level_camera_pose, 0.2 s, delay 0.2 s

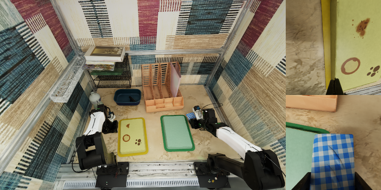R 354 801 450, -14 77 62, 98 0 22, 59. L -211 793 369, 28 96 2, 95 -28 10, 0. Camera 882, -2 75 67, 100 3 0
R589700363486577562598500522059 L447698342528596502595472510000

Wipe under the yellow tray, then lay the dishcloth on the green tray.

R574695360474576559592501540018
